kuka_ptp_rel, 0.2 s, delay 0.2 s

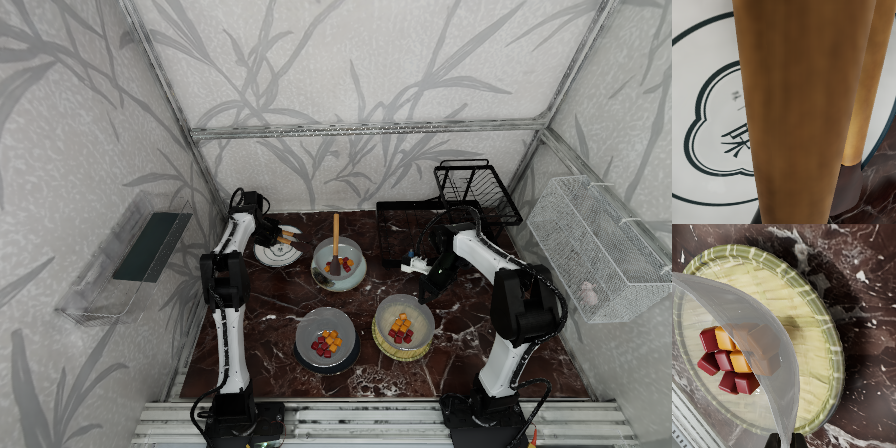R joints 8 105 79 -77 -24 -35, 270 -199 98, -27 38 -88, 57 -68 -46, 5. L joints 1 139 124 -55 18 -65, 551 263 69, 33 -30 -89, 82 -38 43, 17. Camera -132 36 904, 67 1 -75, -3 -100 -4

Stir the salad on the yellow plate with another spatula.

R: PTP_REL {A1 0.01, A2 -0.02, A3 -0.05, A4 0.03, A5 -0.01, A6 0.02}
R: GRIP(1.6)
L: PTP_REL {A1 -2.01, A2 -9.05, A3 -12.59, A4 9.63, A5 7.59, A6 7.12}
L: GRIP(0.0)
